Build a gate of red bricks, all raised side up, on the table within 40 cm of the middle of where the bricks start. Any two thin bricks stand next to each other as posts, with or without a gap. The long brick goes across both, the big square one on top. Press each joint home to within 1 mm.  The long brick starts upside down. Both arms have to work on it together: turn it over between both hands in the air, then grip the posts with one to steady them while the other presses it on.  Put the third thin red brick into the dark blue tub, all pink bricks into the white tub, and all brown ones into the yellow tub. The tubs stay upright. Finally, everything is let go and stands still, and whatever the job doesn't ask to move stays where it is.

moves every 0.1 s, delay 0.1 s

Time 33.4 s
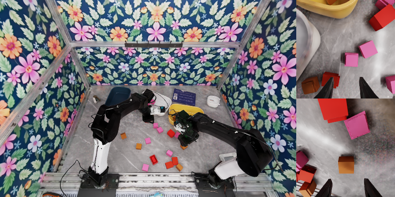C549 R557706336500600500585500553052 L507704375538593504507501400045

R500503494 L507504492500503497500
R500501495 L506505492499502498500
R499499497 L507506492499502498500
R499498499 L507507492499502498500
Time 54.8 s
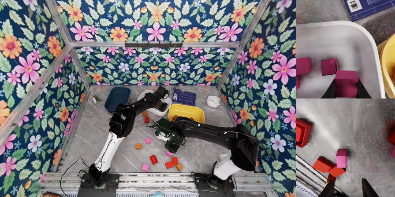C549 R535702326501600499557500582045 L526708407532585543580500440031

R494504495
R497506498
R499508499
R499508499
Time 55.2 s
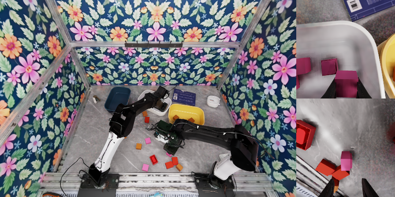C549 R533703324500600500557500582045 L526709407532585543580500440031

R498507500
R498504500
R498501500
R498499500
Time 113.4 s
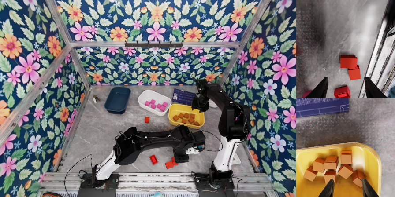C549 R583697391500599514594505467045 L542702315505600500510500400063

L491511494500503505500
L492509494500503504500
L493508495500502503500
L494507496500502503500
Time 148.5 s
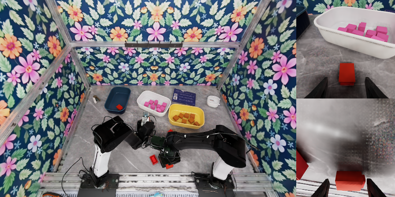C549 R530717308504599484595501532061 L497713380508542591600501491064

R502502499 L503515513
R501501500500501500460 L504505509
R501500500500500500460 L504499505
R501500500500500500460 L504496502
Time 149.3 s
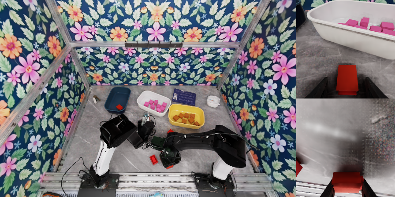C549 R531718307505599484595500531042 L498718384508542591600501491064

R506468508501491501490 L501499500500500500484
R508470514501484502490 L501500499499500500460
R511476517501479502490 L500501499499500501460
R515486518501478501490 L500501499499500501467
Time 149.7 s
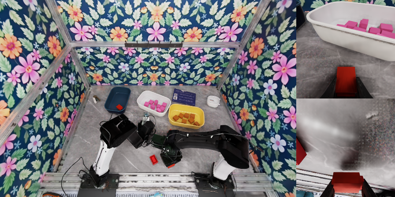C549 R533713308507598483592500539042 L498718384508541591600500491032

R515491519502477501490 L500501499499500501471
R512497517503480501490 L500492499499500500471
R509502515503483501490 L499483499499500500471
R507506510503488501490 L492476494494496497490
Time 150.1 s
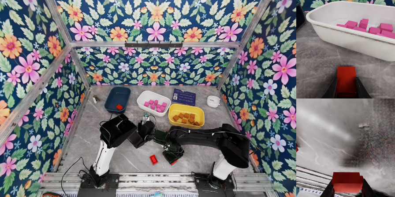C549 R536712312510598484584501555042 L498718384508542591600501491031

R504508508502492501490 L486470490491492492490
R502505507502495501490 L481473486487488488490
R500502508503497501490 L477483484484485486490
R501501507 L473495482481484487490
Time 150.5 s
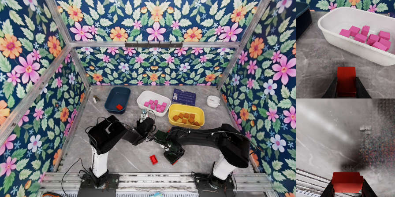C549 R537714313510598485579502561042 L496708382506548588600493497031

R502501506 L471500480479483487490
R502500505 L470500478479483486490
R502500505 L472497478480483485490
R502499505 L472496478480483485490
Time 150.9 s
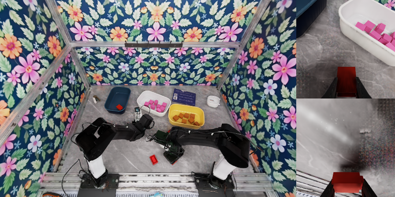C549 R537715313510599486579501562042 L488707377500563578597482515031

R501499504 L474496478480483485490
R500499502 L474497477480483486490
L475497476480483486490
L475496476480484486490
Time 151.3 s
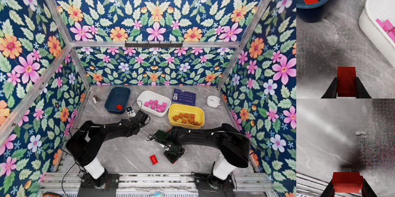C549 R538715314510599487578500562042 L481706373498576565590473534031

L475495476480484485490
L476494475481484485490
L477493475481484485490
L480493475482485486490
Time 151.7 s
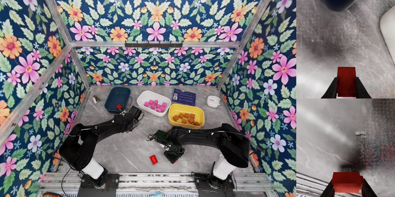C549 R538715314510599487578500562042 L473704368500587550578469554031

L483493477483487487490
L486494479486489489490
L492495483490493492490
L493494486492494494490
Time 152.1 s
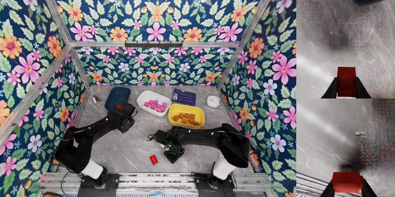C549 R538715314510599487578500562042 L468704363504593536567470568031

L494493488493494494490
L492491490494494494490
L492491490494493494490
L492491490494494494490
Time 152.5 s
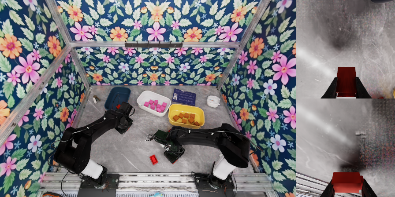C549 R538715314510599487578500562042 L466703361507595530562472573031

L493491491494494495490
L495492492496496496490
L497493493498497498490
L498494494
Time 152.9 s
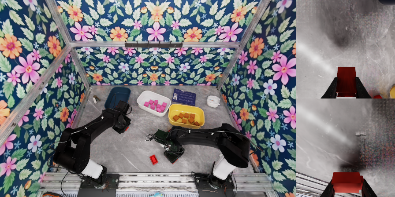C549 R538715315510599487578500562042 L464703359510596525558474577031

L498494495
L498494496
L498494496
L498495497
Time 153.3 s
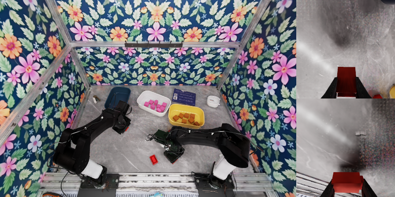C549 R538715315510599487578500562042 L464702359510596525557474578031

L499497498
hold
hold
hold
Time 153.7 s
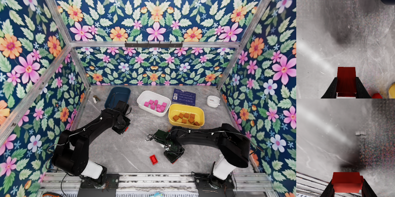C549 R538715315510599487578500562042 L464701358510596525556474579031

L493497496495496495490
L486496490490491491490
L481495486486488488490
L483495480483488487490
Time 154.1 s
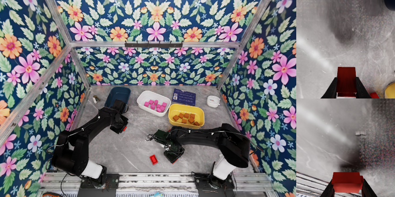C549 R538715315510599487578500562042 L460700358513597521549475583031

L485496477482488486490
L487496476481489486490
L493499480485493489490
L495500481486494490490
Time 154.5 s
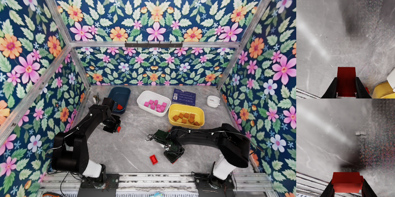C549 R538715315510599487578500562042 L453697354523597511532482593031

L496503481486495490490
L494503483486494491490
L498504487489497493490
L500503488490499494490
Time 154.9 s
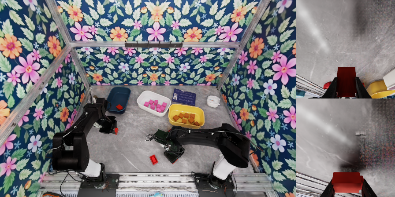C549 R538715315510599487578500562042 L450696351530595504523489597031

L500503488491499494490
L497503488490498494490
L497503489491498494490
L498503489491499494490
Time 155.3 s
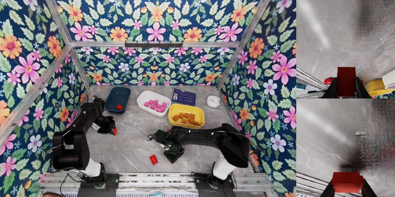C549 R538715315510599487578500562042 L449696349534594501519492598031

L498503489491498494490
L500504490492500495490
L502504491493501496490
L504504492494502497490
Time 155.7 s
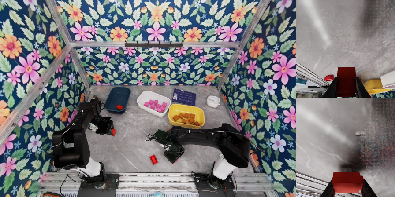C549 R538715315510599487578500562042 L447695348537593498515496599031

L504504493495502497490
L503504494495501498490
L503504495496501498490
L503504495496501498490
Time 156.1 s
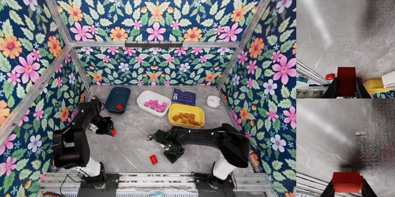C549 R538715315510599487578500562042 L447696347538592496515498599031

L502502497
L501501497
hold
hold
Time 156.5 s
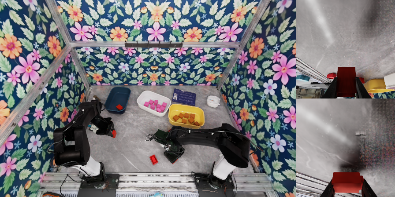C549 R538715315510599487578500562042 L448696346540591493516501599031

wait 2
R500505500
R500509500
R500512500
R501515500
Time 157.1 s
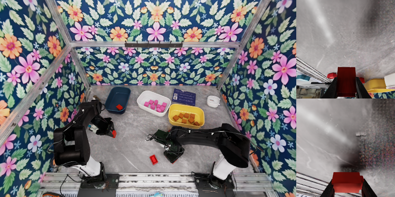C549 R537715315509599488578500562042 L448696346540591493516501599031

R503514499
R504512498
R504510497
R504509497
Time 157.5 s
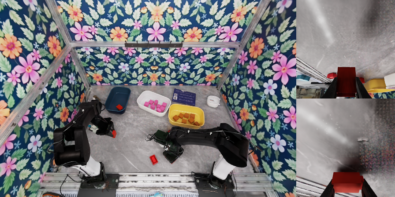C549 R537716315509599488578501562042 L448696346540591493516501599031

R505509497
R505507498
R502504499499500499523
R500501500499500500523
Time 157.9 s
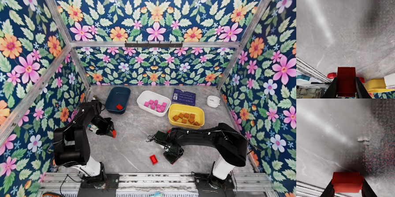C549 R538718315510599487578500562042 L448696346540591493516501599031

R500500500500500500521
hold
R501490500
R501480500
R501471500499507500500
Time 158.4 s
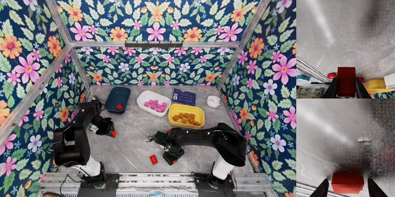C549 R538718314511599487578500562063 L448696346540591493516501599031

R499463502499514502500
R499465503499521502500
R502471500498525502500
R503479498497527501500
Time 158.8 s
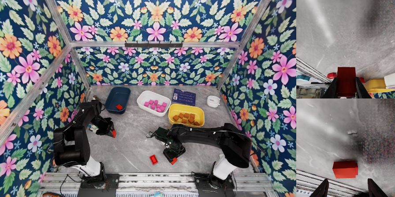C549 R538711316509599485585500552063 L448696346540591493516501599031

R502482498496528501500
R500483499497529502489
R499483500497530502489
R498483500498530503494
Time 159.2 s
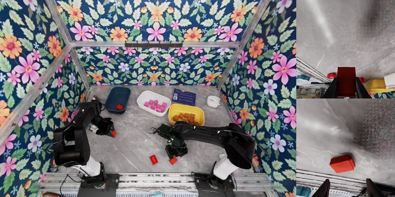C549 R540709316505598480596501528056 L448696346540591493516501599031

R499484500497530502500
R500485499497529502500
R501487498497529502500
R501487498497529502500
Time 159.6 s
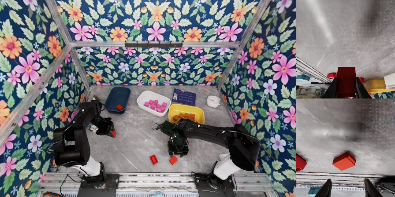C549 R539706317498597478600502499053 L448696346540591493516501599031

R502488498497530501500
R501489499497530501500
R501489499497530502500
R501490499497530502500
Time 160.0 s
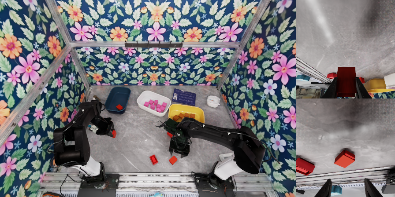C549 R540704317491597477596502472053 L448696346540591493516501599031

R500489500497530502500
R499490501497530502500
R499491501497529502500
R499494501498529502500
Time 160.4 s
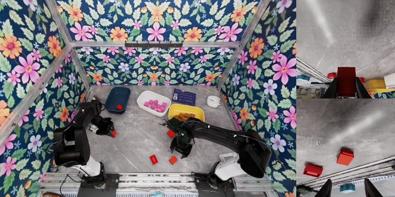C549 R541702317485596477584501446053 L448696346540591493516501599031

R498496501498528503500
R497501500499522503500
R496503501499516503500
R495504501500511502500
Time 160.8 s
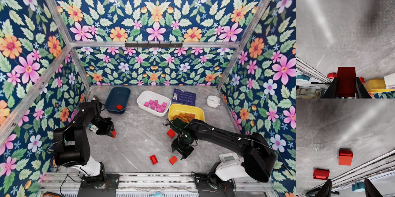C549 R541703317479596479569499427053 L448696346540591493516501599031

R495504502501508502500
R495504501501506502500
R496505501501504502500
R496505501501502502500
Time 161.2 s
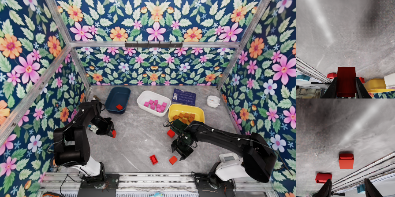C549 R541706317478595480563499422053 L448696346540591493516501599031

R497504501
R497501500
R498500500
R498499499
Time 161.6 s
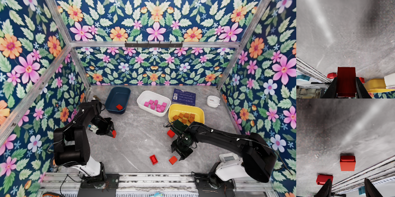C549 R541707317476595482562500422053 L448696346540591493516501599031

hold
hold
hold
hold
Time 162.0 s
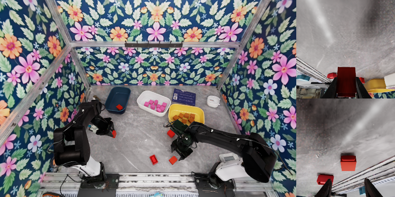C549 R540707317476595482562501421053 L448696346540591493516501599031

R498508497500500501515
R496517496500499501515
R495523496500499500509
R493525498
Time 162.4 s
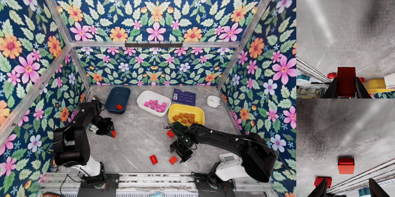C549 R540709316476595481561500421067 L448696346540591493516501599031

R492521501
R492518503502500502500
R493510504503500502500
R495505504
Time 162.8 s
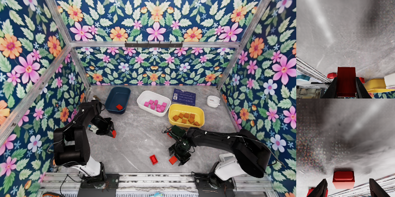C549 R540717314477595480562498421068 L448696346540591493516501599031

R496501503
R498500502
hold
hold
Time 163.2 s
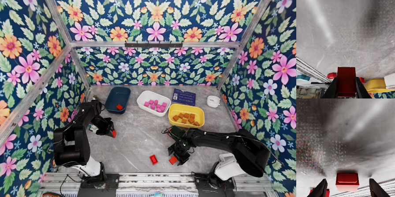C549 R538718315475595481562501421068 L448696346540591493516501599031

R500501501500500500484
R500501501500500500484
R500500501500500500491
hold
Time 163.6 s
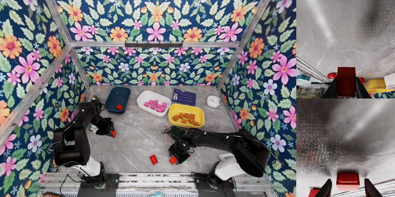C549 R538718315475595482562501421053 L448696346540591493516501599031

hold
hold
R501500500500500500460
R500500500500500500460
R500500500500500500467
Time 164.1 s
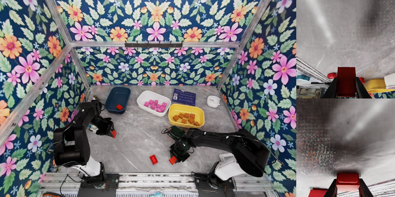C549 R538718315475595481562501421032 L448696346540591493516501599031

R500500500500500500471
R498487501502498500471
R496474502504496500471
R488470506510491502490
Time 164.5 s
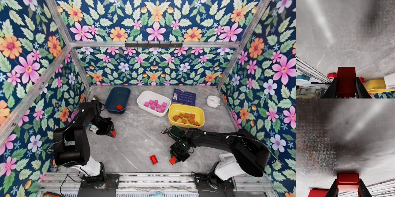C549 R538717315476595481562500422031 L448696346540591493516501599031

R481471511517487504490
R479480512520484504490
R479486514522483503490
R476487518523482504490
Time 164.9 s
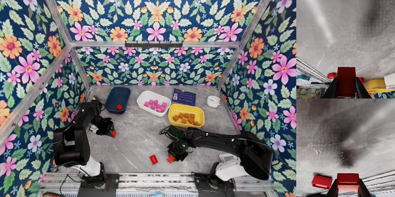C549 R534712315476596488571509431031 L448696346540591493516501599031

R472485522525482506490
R470485524526482507490
R469486523526482507490
R468486523527481507490
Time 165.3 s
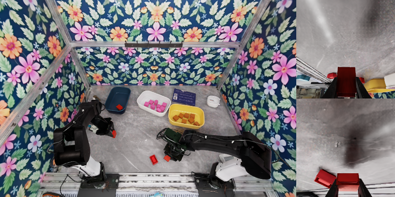C549 R529711318475597502582523448031 L448696346540591493516501599031

R467487523527481507490
R467487523527481507490
R468489523526482507490
R469490522526482507490
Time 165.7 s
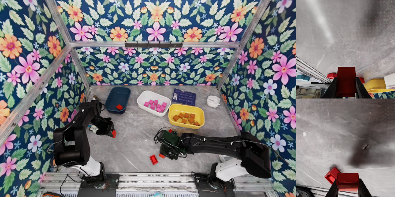C549 R521709322468593517589536470031 L448696346540591493516501599031

R470491521526482506490
R470491519526481506490
R469489519526481506490
R468488520527481507490
